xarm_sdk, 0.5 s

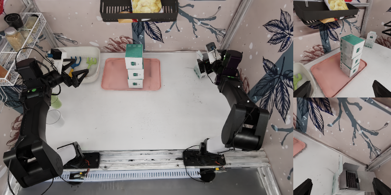R 447 -343 252, 94 16 -31, 28 -89 36, 88. L 331 262 319, 71 -68 -19, -68 -73 2, 88. Camera -172 -15 867, 53 -2 -85, -2 -100 1
right.set_servo_cartesian([447.5, -343.4, 252.0, 130.9, -61.3, 62.6])
right.set_gripper_position(842)
left.set_servo_cartesian([330.6, 262.3, 319.1, 172.5, -79.2, -35.8])
left.set_gripper_position(844)

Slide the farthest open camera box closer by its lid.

right.set_servo_cartesian([457.2, -357.7, 253.6, 131.6, -60.3, 62.5])
right.set_gripper_position(850)
left.set_servo_cartesian([330.6, 262.2, 319.2, 172.6, -79.2, -35.9])
left.set_gripper_position(850)
